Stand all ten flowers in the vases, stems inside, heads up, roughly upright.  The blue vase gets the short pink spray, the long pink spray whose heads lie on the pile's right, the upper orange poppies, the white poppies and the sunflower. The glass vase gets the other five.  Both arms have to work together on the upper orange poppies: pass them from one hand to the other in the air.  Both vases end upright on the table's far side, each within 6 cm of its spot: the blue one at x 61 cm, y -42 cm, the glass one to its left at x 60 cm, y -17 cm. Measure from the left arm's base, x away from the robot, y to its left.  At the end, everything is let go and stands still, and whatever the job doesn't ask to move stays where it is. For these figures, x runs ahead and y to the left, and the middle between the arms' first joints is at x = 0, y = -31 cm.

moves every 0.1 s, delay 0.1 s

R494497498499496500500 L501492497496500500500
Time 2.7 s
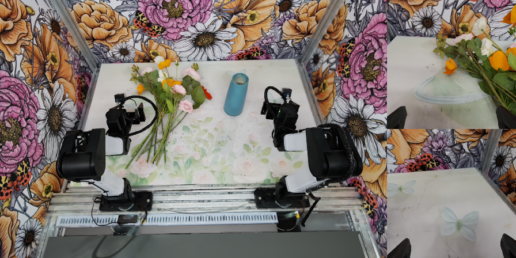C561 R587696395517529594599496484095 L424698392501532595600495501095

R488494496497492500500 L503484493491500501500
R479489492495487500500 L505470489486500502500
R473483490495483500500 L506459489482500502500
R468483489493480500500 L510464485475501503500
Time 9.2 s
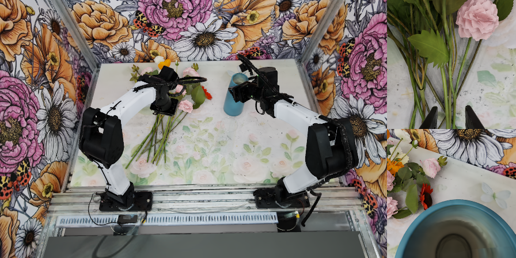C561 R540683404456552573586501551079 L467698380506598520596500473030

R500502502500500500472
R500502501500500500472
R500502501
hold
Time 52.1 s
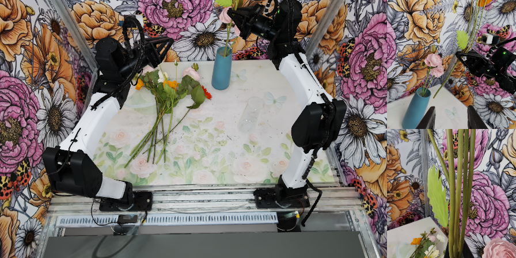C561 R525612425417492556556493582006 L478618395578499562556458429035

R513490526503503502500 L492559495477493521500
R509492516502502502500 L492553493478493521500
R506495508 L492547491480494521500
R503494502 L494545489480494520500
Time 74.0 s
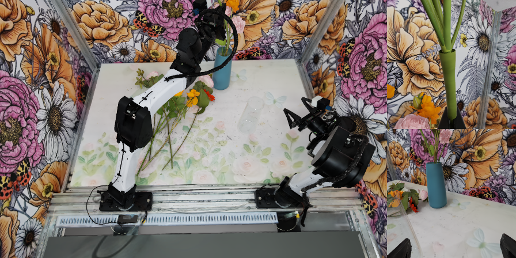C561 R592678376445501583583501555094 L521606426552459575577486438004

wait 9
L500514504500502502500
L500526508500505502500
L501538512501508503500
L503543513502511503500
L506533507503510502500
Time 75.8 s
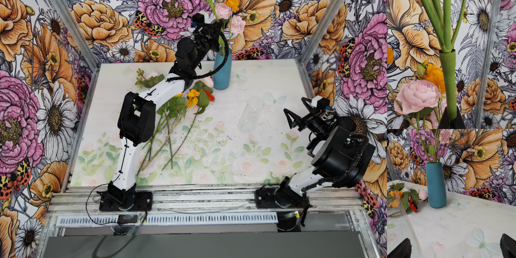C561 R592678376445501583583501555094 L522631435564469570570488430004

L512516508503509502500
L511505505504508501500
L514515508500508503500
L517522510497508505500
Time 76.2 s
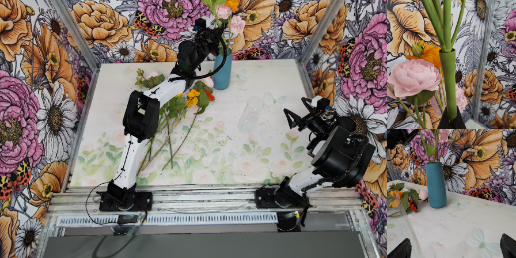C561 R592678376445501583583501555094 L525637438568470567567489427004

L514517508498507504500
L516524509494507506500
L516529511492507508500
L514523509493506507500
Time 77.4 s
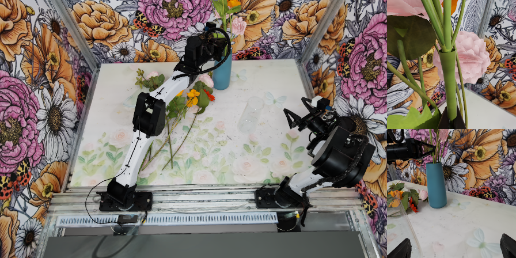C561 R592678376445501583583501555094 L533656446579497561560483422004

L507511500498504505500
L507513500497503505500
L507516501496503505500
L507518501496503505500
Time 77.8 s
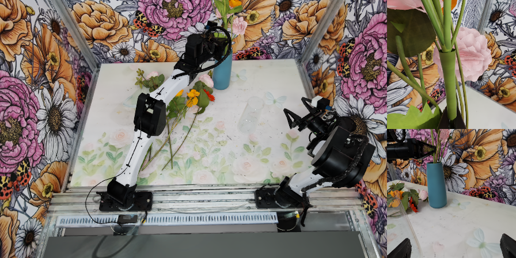C561 R592678376445501583583501555094 L533656446580500560560483422004

L507518500496503505500
L506517499497503504500
L506515499497503503500
L506513498498503502524
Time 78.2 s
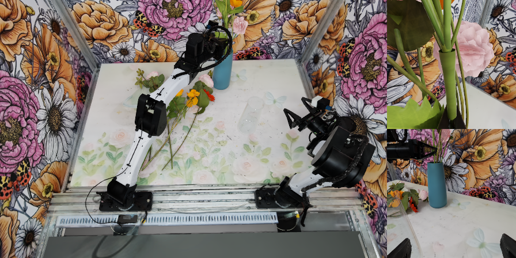C561 R592678376445501583583501555094 L534658447580503560560484421004

L506513498498503502524
L505513498498502502516
L505509499
L504504499
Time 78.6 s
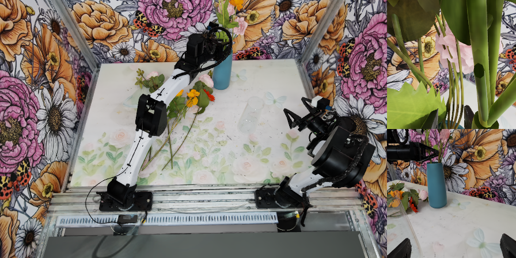C561 R592678376445501583583501555094 L534661447581506559559482421028

L503500498
L502495498
L501495498
L501495499
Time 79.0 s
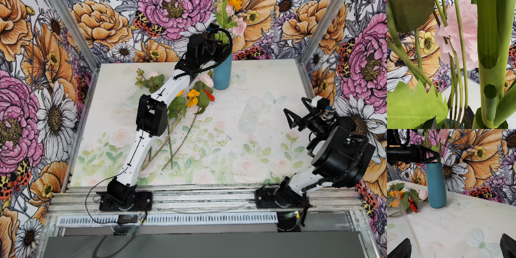C561 R592678376445501583583501555094 L534662447581507559559482421028

L500495499
L500496499
L499496500
L499496500
L499496500
L500496499
L500496499
L500496500
L499496500
L499496500
L500496500
L500496499
L500497500
L499497500
L499497500
L500498500
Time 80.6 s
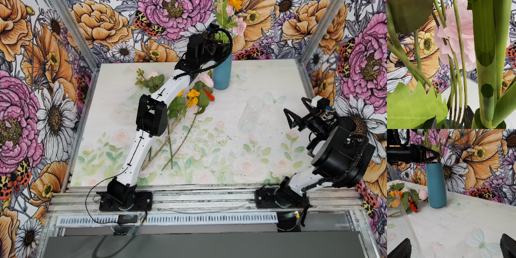C561 R592678376445501583583501555094 L534662447581506558559483421028

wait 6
L489495492
L478493485
L469489476
L465483475501501500500
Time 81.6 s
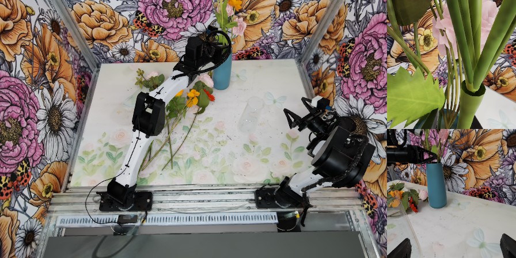C561 R592678376445501583583501555094 L531664442581510558559481421028

L462476477503501499500
L463477475502500501500
L466482470499499503500
L473489470497499505500
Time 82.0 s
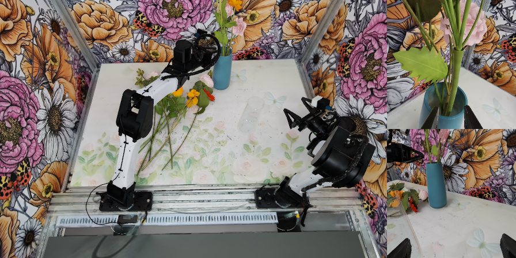C561 R592678376445501583583501555094 L519661434579513559561481423028

L479500468493498509500
L480514468487496514500
L480528466482495518500
L481535465479494520500
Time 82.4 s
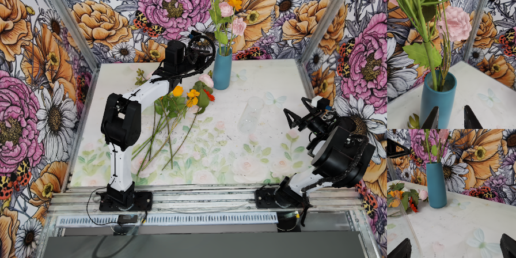C561 R592678376445501583583501555094 L512658424576523561564482426028

L481540463477493521500
L482543459476493522500
L482545457475493522506
L479544456475493522506
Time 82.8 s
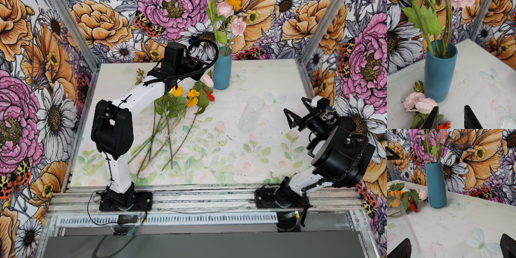C561 R592678376445501583583501555094 L508664414567545559572481433030

L477544456475493523500
L476544455475493523500
L475542454475493523500
L475537453476492523500
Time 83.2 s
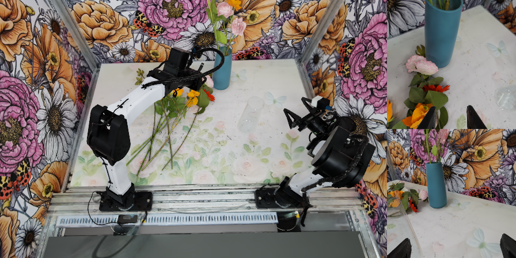C561 R592678376445501583583501555094 L503674402552568551579483441033

L475532454476492522500
L475526454477491521500
L474523454478491521505
L474524455478491520505
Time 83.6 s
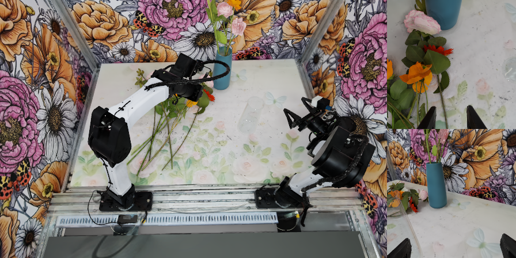C561 R592678376445501583583501555094 L498683389534587537585489448036

L477521464482492516500
L479519468483492515500
L480519472484493514500
L483518472485494514500
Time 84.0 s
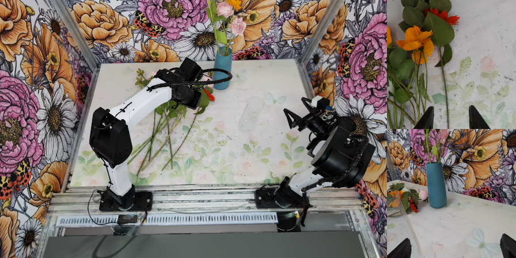C561 R592678376445501583583501555094 L494685382524592530588492453038

L485520474486494513500
L487520478487495512500
L487520481488495511500
L488519483488495510500
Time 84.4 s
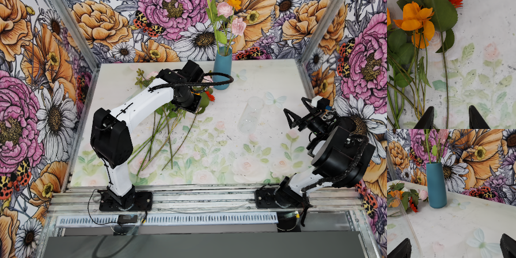C561 R592678376445501583583501555094 L493686378518595525589495456038

L488519483488496510500
L489519482488496510500
L489518482488496511500
L489517483489496510500
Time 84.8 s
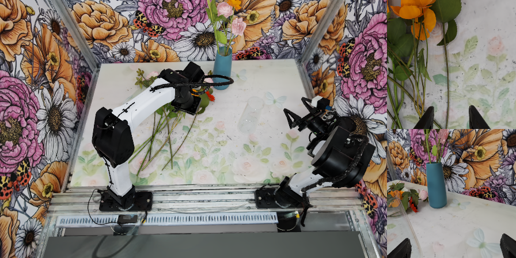C561 R592678376445501583583501555094 L492688376514597521590496457038

L490515485491497509500
L490514487492497508500
L490514488492497508500
L490514488492497507500
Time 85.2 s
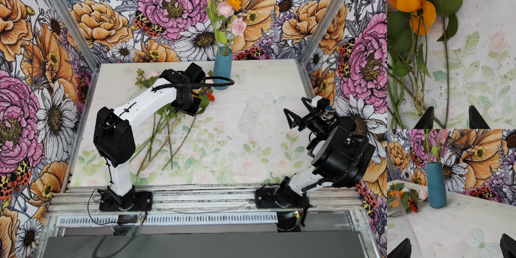C561 R592678376445501583583501555094 L491688375513597520591497458038

L490514488492497507500
L491514488492498507500
L491513489492498507500
L493510491494499505500
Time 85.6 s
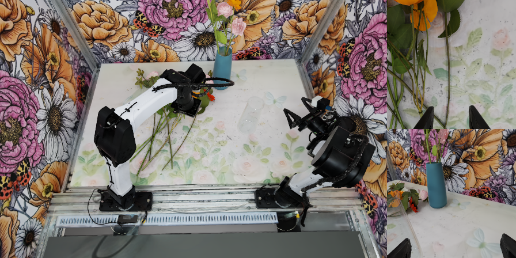C561 R592678376445501583583501555094 L490691373509598516591498459038

L496503494497499503500
L498498498
L500497500
L500497501
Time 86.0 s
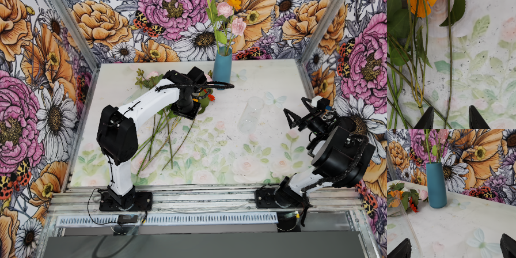C561 R592678376445501583583501555094 L489692372506599512592500460038

L501498501
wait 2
L501511503
L502523504
L502537506500500500494
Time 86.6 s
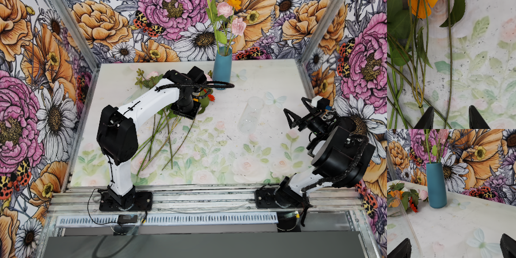C561 R592678376445501583583501555094 L489693372506599514592500460038

L502549507499499500494
L503546508500499500493
L503546510500499500491
L503541510501499499493
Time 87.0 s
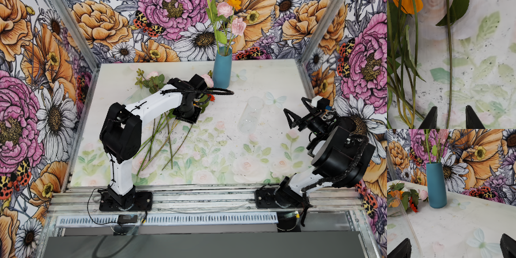C561 R592678376445501583583501555094 L490705373505599512592500460026

L502533509
L501531506
L501527506
L500527504
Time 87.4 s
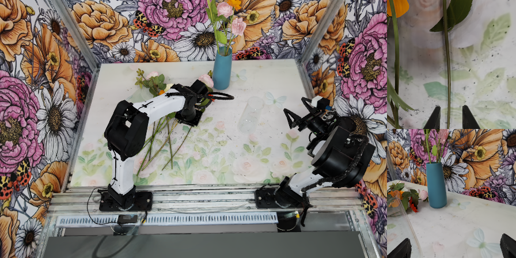C561 R592678376445501583583501555094 L491713375506599513592500460024

L499523502
L498522501
L497520501
L497520500
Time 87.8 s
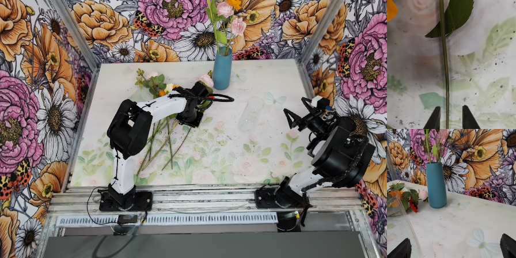C561 R592678376445501583583501555094 L492716376507599514592499460024

L496521499
L496521500
L496521500
L495519499
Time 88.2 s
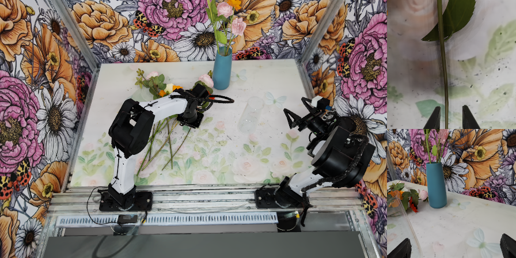C561 R592678376445501583583501555094 L493719377507599514592499460024

L495516498
L494513498
L494512498
L494512497
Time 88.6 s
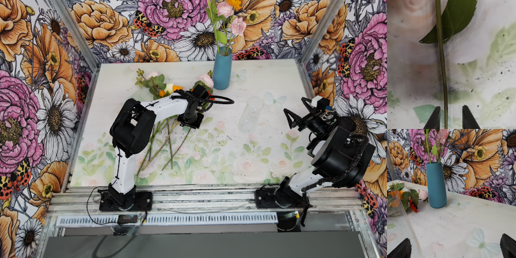C561 R592678376445501583583501555094 L493720377507599514592499460024

L494512497498500501494
L494511498498500501494
L496507500499500500488
L498502501500500500490
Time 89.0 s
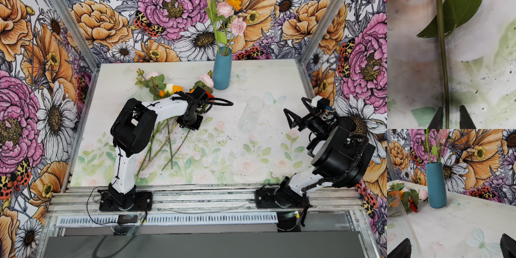C561 R592678376445501583583501555094 L491723376506599513592500461014

L500500500500500500492
L501499500500501500495
L501499499500501500495
hold
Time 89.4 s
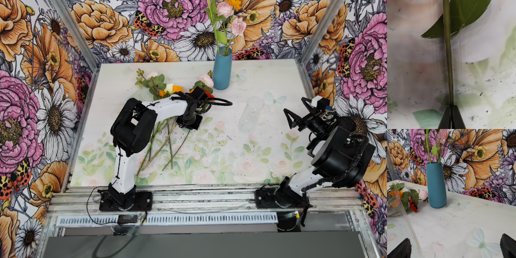C561 R592678376445501583583501555094 L491724376506599513592500461003

hold
hold
L501499499500501500504
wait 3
L500499500500500500514
L500499500500500500509
L500499500500500500505
hold
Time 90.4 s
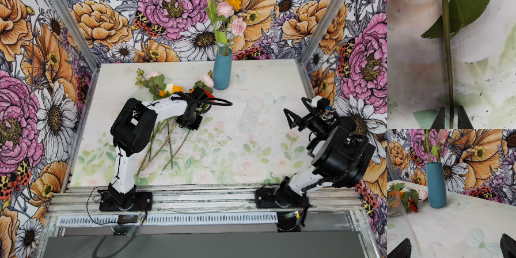C561 R592678376445501583583501555094 L491724376506599513592500460013

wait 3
L500500500
L500502500
hold
L500502500
L500502500500499500487
L500502500500499500487
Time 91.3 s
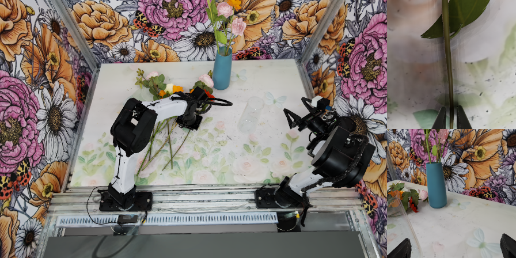C561 R592678376445501583583501555094 L491724376506599513592500460004

L500502501
L500502501
L500502500
L500502500
L500502500
L500502501
L500502500
L500502500
L500502500
L500502501
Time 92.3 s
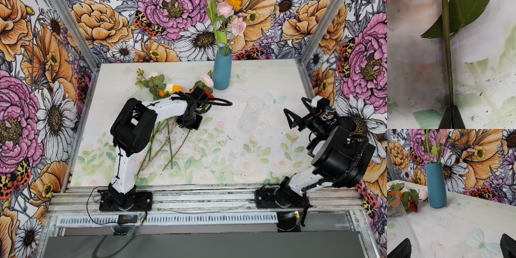C561 R592678376445501583583501555094 L491724376506599513592500461003

L500502500
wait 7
L500493499501500499497
L500484498503499499497
L500475498504498498497
L500467497506498497497
L501458497507498497497
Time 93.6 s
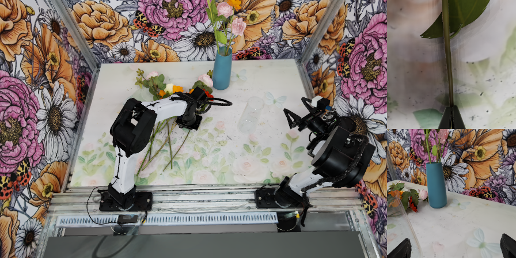C561 R592678376445501583583501555094 L491723376506599513593500463003

L502451498509498496497
L503456500508499497497
L500466499505499498497
L499476497
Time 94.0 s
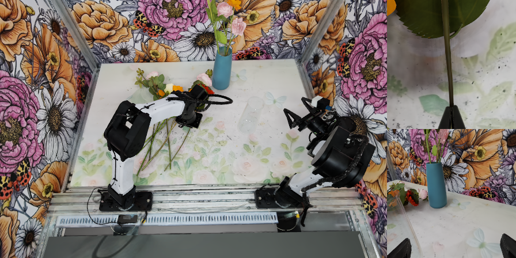C561 R592678376445501583583501555094 L491716376508598519593499465003

L499479497
L500478498
L500478499503501499497
L501479500503501498497
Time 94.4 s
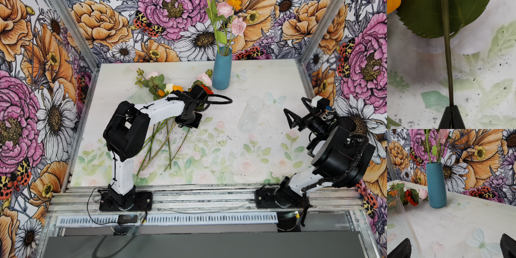C561 R592678376445501583583501555094 L491715375507598518594500465003

L502482501503501498497
L503490502
L502497502
L502499502
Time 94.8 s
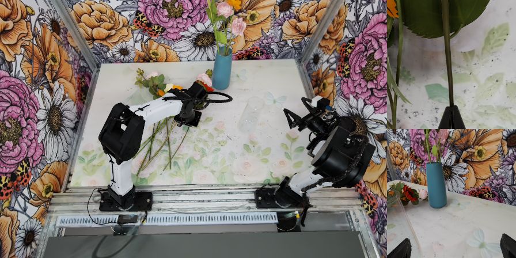C561 R592678376445501583583501555094 L491711375508597521594499465003

L501500502
L501501502
L501501501
L501502501
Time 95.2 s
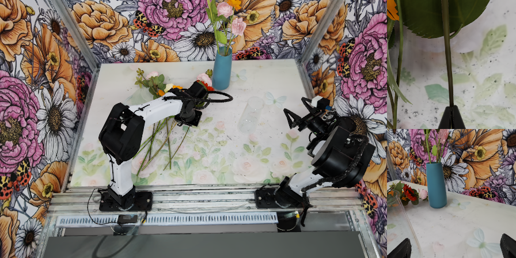C561 R592678376445501583583501555094 L491710375509597521593499464003

L500502501
L500502501
L500502500
L500502500
L500502500
L500502500
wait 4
L500489496504497499497
L500476491507495498497
L500455483513491496497
L499437478518487494497
L499427477522486493497
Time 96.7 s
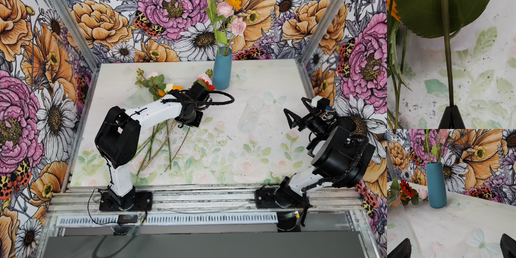C561 R592678376445501583583501555094 L493701371510594531594500467003

L496428478523485493497
L494437481523486494497
L492443485523488496497
L493446489524490496497
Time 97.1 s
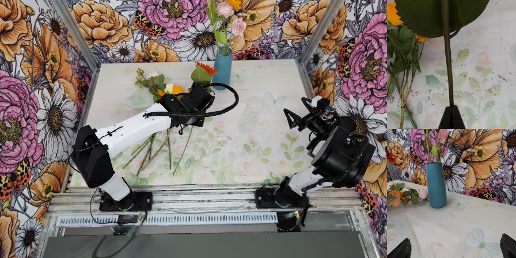C561 R592678376445501583583501555094 L497677365516582555597498474003

L494445491525492496497
L495442495527493495497
L497438498528494493497
L499433507529496490497
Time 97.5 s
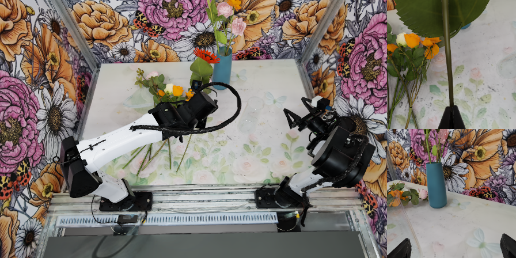C561 R592678376445501583583501555094 L498661361518566573597501476003

L500430513529498489497
L500426523528500488497
L502425528528503487497
L503423535527506486497
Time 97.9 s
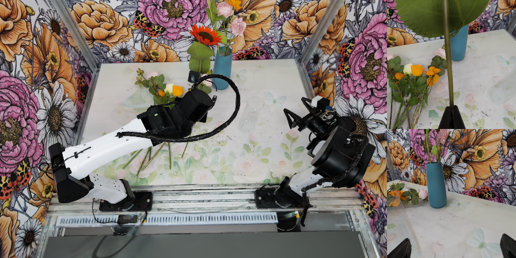C561 R592678376445501583583501555094 L500643365525545586596498473003

L502419541527508484497
L504415541527511482497
L507430526521510485497
L511427525522512484497
